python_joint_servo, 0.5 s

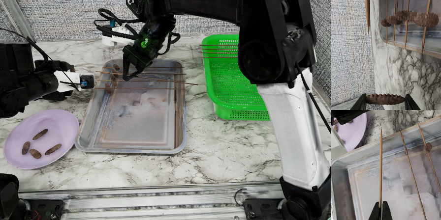R joints 39 126 115 -61 -33 -24, 327 77 136, -14 57 -81, 90 -27 -35, 2. L joints -7 71 24 19 3 88, 356 250 121, 87 -18 -46, -46 2 -89, 45. Camera -124 -39 500, 66 2 -75, 0 -100 -2
right.servo_j([0.677, 2.203, 2.003, -1.059, -0.574, -0.415])
right.gripper.move(0.002)
left.servo_j([-0.118, 1.236, 0.424, 0.330, 0.057, 1.540])
left.gripper.move(0.045)

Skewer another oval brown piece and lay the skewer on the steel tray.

right.servo_j([0.703, 2.236, 2.023, -1.005, -0.578, -0.368])
right.gripper.move(0.000)
left.servo_j([-0.190, 1.261, 0.379, 0.506, 0.065, 1.526])
left.gripper.move(0.044)
